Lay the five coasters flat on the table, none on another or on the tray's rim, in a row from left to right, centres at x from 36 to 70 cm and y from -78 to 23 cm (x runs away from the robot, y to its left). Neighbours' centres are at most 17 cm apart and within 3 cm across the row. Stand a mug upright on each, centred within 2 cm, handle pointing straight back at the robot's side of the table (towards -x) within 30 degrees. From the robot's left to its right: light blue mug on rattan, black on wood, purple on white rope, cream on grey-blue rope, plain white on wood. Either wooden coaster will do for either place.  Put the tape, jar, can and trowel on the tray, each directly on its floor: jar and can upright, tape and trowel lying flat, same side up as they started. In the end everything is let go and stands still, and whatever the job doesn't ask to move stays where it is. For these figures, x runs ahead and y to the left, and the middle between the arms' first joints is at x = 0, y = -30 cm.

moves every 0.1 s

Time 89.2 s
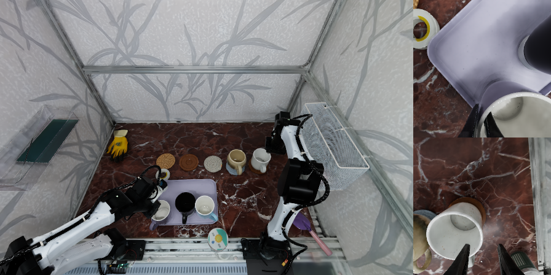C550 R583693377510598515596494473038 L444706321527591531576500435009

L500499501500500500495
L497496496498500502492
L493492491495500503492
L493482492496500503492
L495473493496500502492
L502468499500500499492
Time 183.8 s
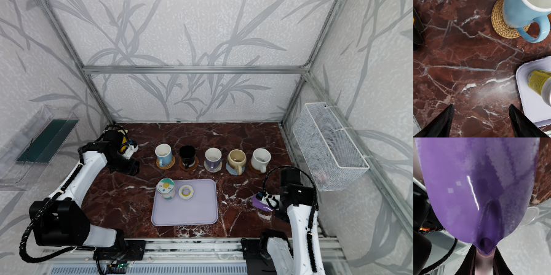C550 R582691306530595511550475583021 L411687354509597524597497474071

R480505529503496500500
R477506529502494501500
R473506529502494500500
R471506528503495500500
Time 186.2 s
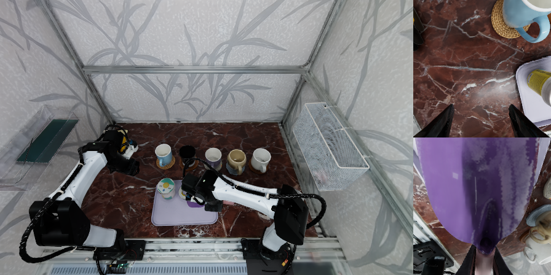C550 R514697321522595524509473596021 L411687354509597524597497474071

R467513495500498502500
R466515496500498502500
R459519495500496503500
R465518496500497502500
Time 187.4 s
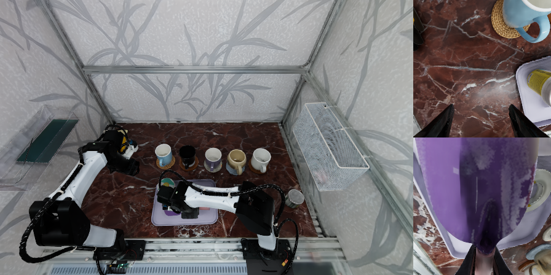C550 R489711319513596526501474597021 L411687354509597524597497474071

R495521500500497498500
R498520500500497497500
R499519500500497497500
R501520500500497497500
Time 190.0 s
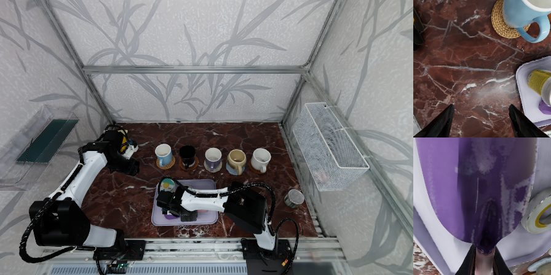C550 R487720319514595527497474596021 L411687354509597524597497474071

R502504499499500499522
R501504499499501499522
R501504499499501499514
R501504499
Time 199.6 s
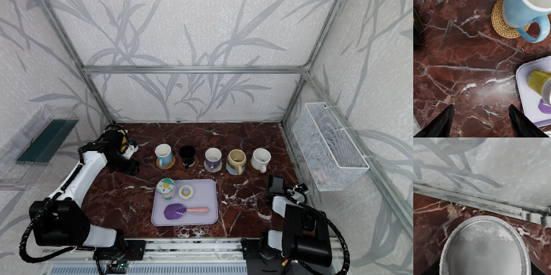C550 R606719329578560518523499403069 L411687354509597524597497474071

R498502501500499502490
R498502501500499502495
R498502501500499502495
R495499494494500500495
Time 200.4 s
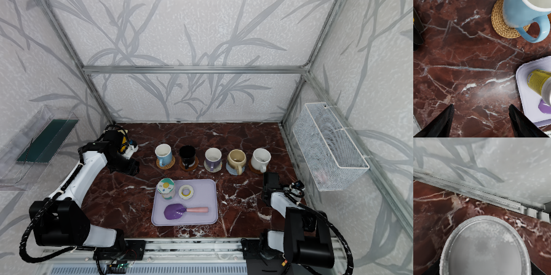C550 R601717330575564515527492404069 L411687354509597524597497474071

R494474503502504496500
R501480501504505495500
R502481502505505495500
R502479507507504495500
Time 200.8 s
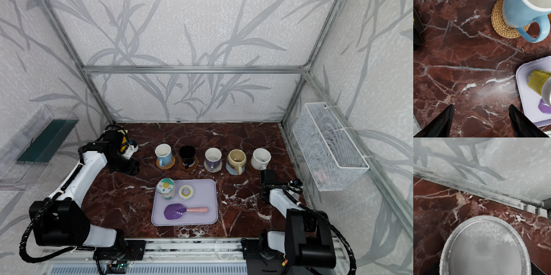C550 R598715330574566514526492404069 L411687354509597524597497474071

R502478511508503495500
R502478511508503495500
R502479510507503495500
R503481508506503495500
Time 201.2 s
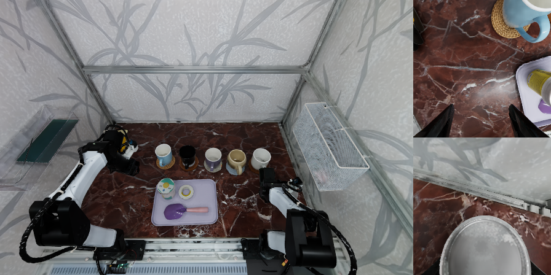C550 R597714332574566516525496403069 L411687354509597524597497474071

R504482506505503495500
R504484504505502494500
R504484504504502494500
R504484504504502494500
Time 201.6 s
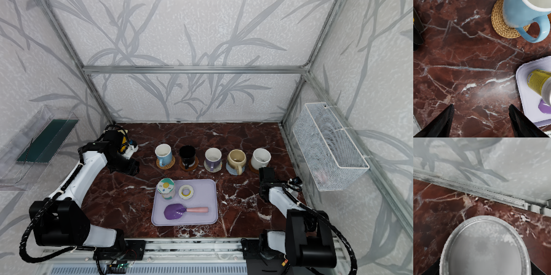C550 R597714333574566517525496403069 L411687354509597524597497474071

R505484504504503494500
R505485504504503495500
R505487503503502495500
R504492500502501497500
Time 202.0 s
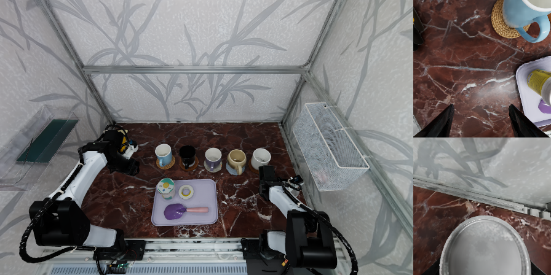C550 R598710334576562518523499403069 L411687354509597524597497474071

R502497499
hold
R500502499
R500502499
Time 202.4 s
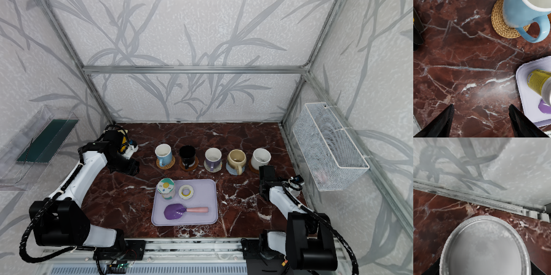C550 R599709334577561518523500403069 L411687354509597524597497474071

R500502499
R500502499
R500502499
R500502499
R500502499
R500502499
R499502499
R490504494494497502500
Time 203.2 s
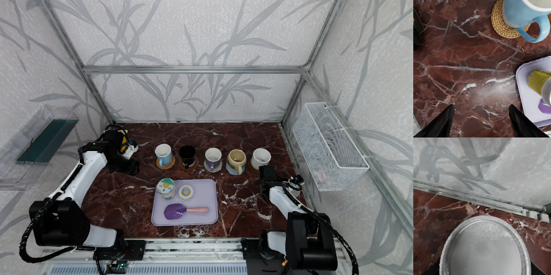C550 R599709334577561518523499403069 L411687354509597524597497474071

R482507488489495504500
R469503488488491505500
R460497492490489507500
R466494496494491506500
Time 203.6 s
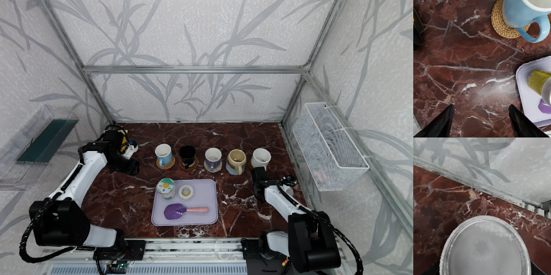C550 R589710332573565520535489407069 L411687354509597524597497474071

R466493497496492506500
R464493496497492506500
R458492499497490506500
R457491501498491506500
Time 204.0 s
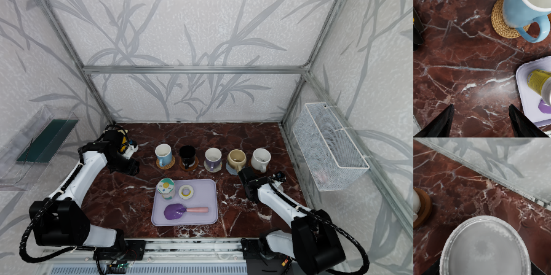C550 R577707334567568529548490413069 L411687354509597524597497474071

R458492500498491505500
R458494499498491505500
R458493499499491504500
R458492500500492503500
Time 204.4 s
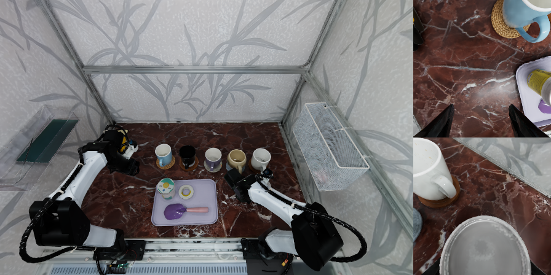C550 R563704336560570539560493420069 L411687354509597524597497474071

R458492501501492502500
R459492501501492501500
R460491501502491500500
R460490502503491499500
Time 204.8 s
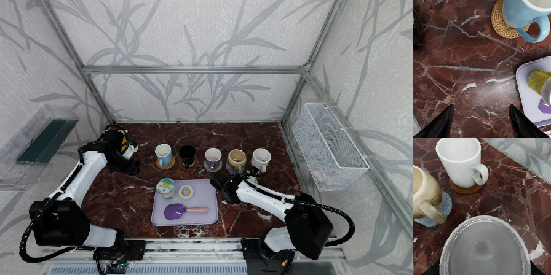C550 R550702338554570547568496427069 L411687354509597524597497474071

R474492501502494499500
R474494502503495499500
R471494503504494499500
R460494504505491499500
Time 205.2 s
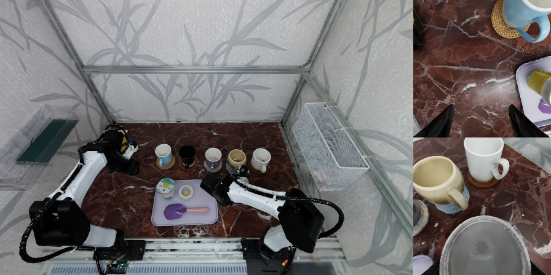C550 R537701340547570554576498435069 L411687354509597524597497474071

R467494504504493499500
R467495506505493500500
R465496506506493501500
R457498506507491501500
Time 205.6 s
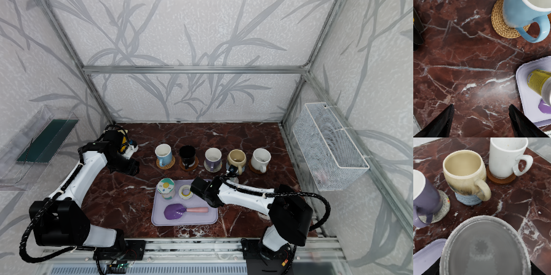C550 R526701341541568560582501442069 L411687354509597524597497474071

R463498506506492501500
R463500506506492500500
R461502506506491500500
R454504505506489499500
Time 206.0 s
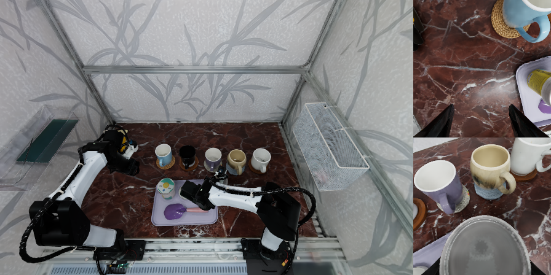C550 R514702342535566566587505450069 L411687354509597524597497474071

R464503504505491499500
R466506504506490498500
R468509504506490497500
R466512503506489496500
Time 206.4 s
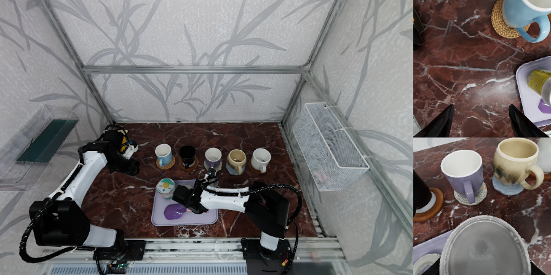C550 R504706343528564572591505460069 L411687354509597524597497474071

R471509503505490497500
R480509503504493498500
R488509503503495498500
R494512501502496497500
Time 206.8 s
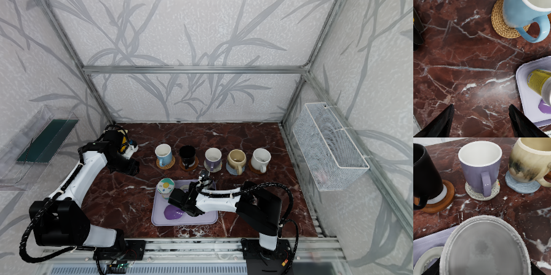C550 R498709344524562574594504467069 L411687354509597524597497474071

R498515499501497496500
R500514497501497495500
R500514497501497495500
R500513497501497496500
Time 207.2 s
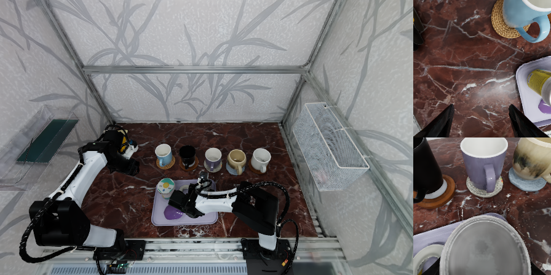C550 R498713343523562575595502469069 L411687354509597524597497474071

R501513498501498496500
R501512498500498496500
R501509498501499496500
R501507498501499497500
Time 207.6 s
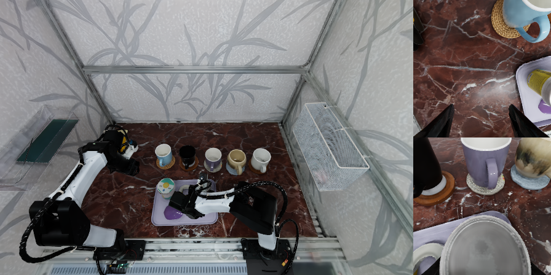C550 R497715343523562575595501470069 L411687354509597524597497474071

R502505498501499497500
R502505498501499497500
R502505498501499497500
R502504498501499497500
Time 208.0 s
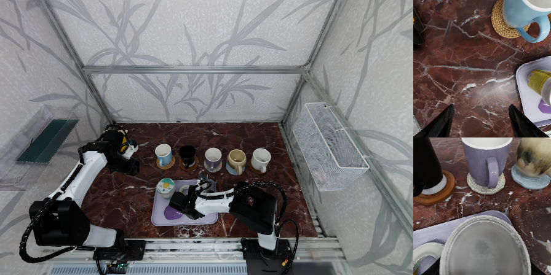C550 R497715343522562575596501471069 L411687354509597524597497474071

R502504499501500497500
R502502499
hold
hold
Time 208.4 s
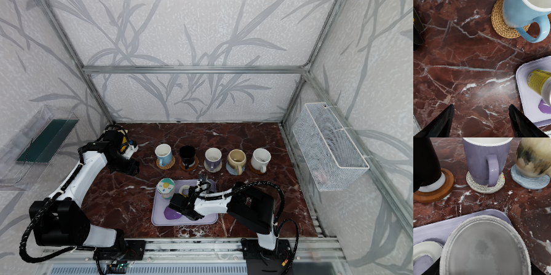C550 R498716343523561576596499471069 L411687354509597524597497474071

hold
R498500501500500501500
R497501501500500503500
R496503501
R497505501
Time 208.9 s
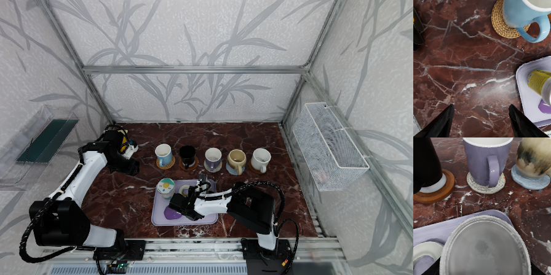C550 R497716343523561576596500471069 L411687354509597524597497474071

R500508500499500500500
R503510499
R503508499499500498500
R502505499499500499519
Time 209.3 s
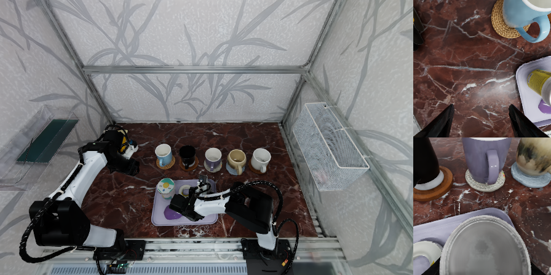C550 R498718343524561576596499471072 L411687354509597524597497474071

R500502500499500500519
R500502500499500501513
R499503500
R499503499
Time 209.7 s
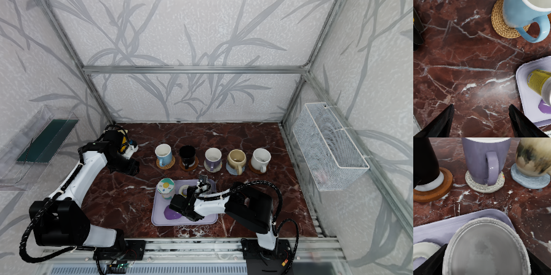C550 R498718343524560577596499471088 L411687354509597524597497474071

R500503499
R500503499
R500503499
R500503499
R500503499
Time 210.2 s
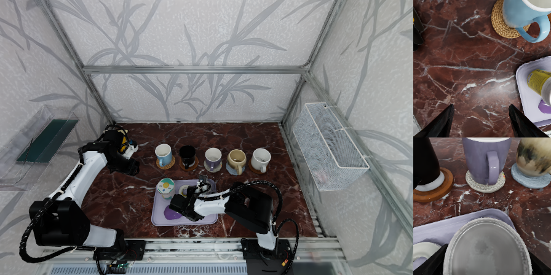C550 R498718343523560576596499471088 L411687354509597524597497474071

R500502499
hold
hold
hold
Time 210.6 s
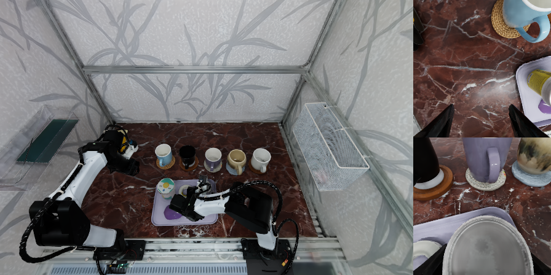C550 R498718343523561576596499471088 L411687354509597524597497474071

hold
hold
R507493490499500494500
R513486481498500489500
R510476469498500489500
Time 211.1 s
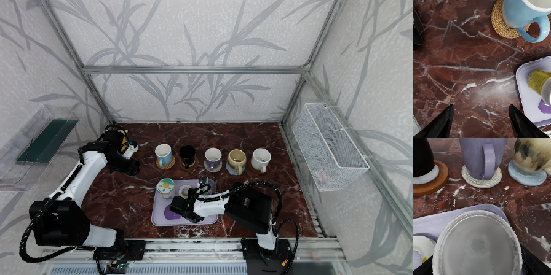C550 R500718339527562574596493472088 L411687354509597524597497474071

R502465462499500493500
R503453463501502497500
R509445466501503499500
R525440470501504501500
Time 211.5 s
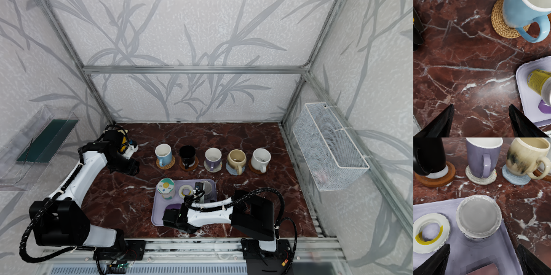C550 R498707328527561574596490474088 L411687354509597524597497474071

R537438472501504501500
R534447478502503505500
R525458484503503507500
R516476491503502505500
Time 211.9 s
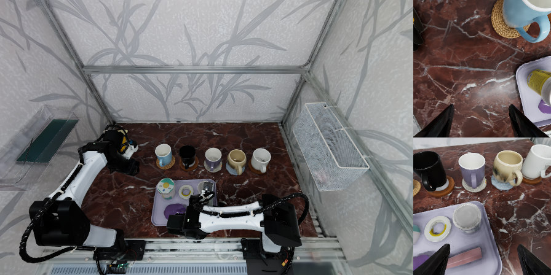C550 R504692321522562575596499472088 L411687354509597524597497474071

R510488495
R507494497
R506495498
R506495499
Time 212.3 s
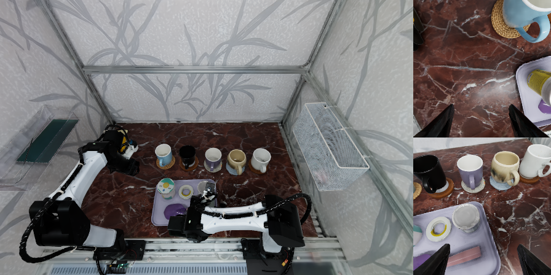C550 R505691321522562575596501471088 L411687354509597524597497474071

R506495499
R505495499
R503495500
R501496501
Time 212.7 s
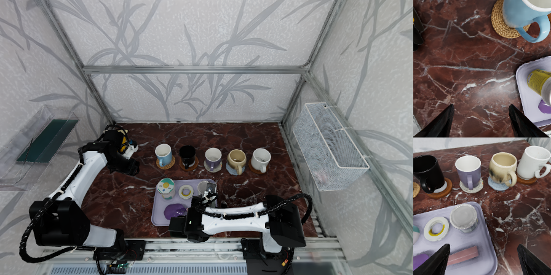C550 R506690320523561575596500471088 L411687354509597524597497474071

R500497501
R499498501
R499498501
R499499501
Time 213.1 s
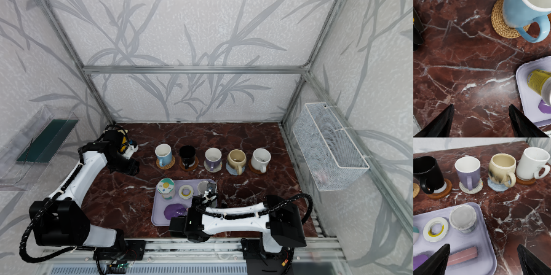C550 R507690320524561576596499471088 L411687354509597524597497474071

hold
hold
hold
hold
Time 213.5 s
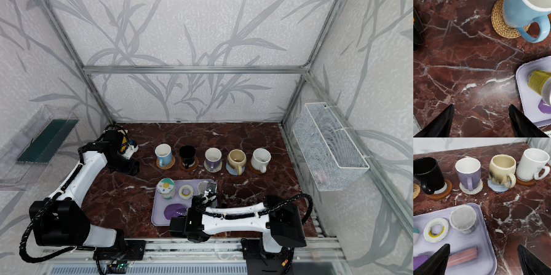C550 R507690320523560576596499471088 L411687354509597524597497474071

hold
hold
hold
hold
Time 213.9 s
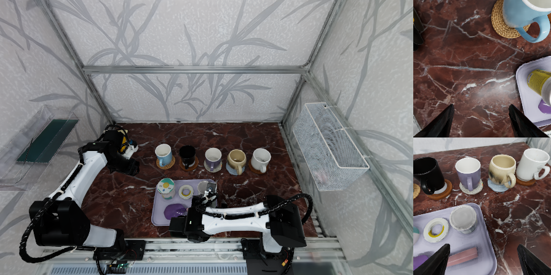C550 R507690320523560576596499471088 L411687354509597524597497474071

hold
hold
hold
hold
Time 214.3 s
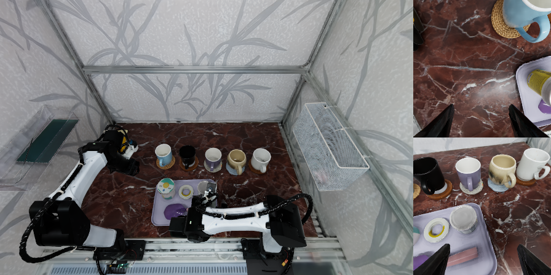C550 R506690320523561576596500471088 L411687354509597524597497474071

hold
hold
hold
hold
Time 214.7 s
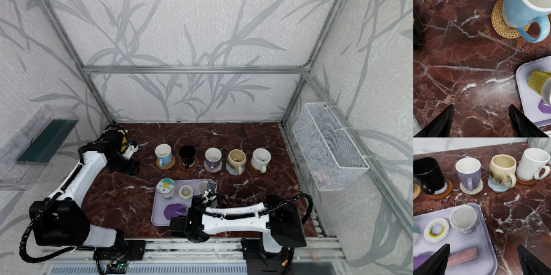C550 R506690320523561576596500471088 L411687354509597524597497474071

done
